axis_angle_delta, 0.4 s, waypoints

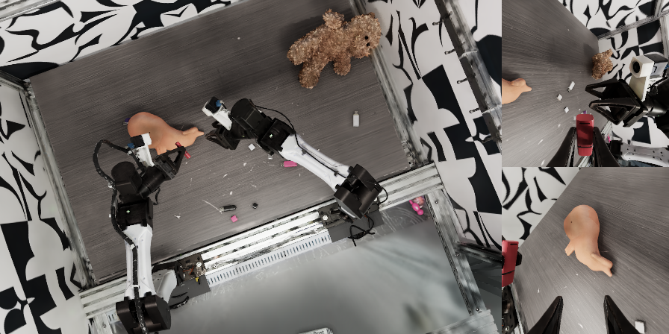R 367 23 180, 30 74 -60, 63 -63 -45, 41. L 339 127 215, 43 -81 -40, -13 -49 86, 17. Camera 172 -28 1389, 5 -1 -100, -34 -94 0

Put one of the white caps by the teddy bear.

right position: -3.6 -5.2 -9.0; rotation: -0.83 0.47 -0.29 27.9; gripper: 4.1
left position: 2.9 5.1 -2.3; rotation: 0.01 0.74 0.68 31.8; gripper: 1.0
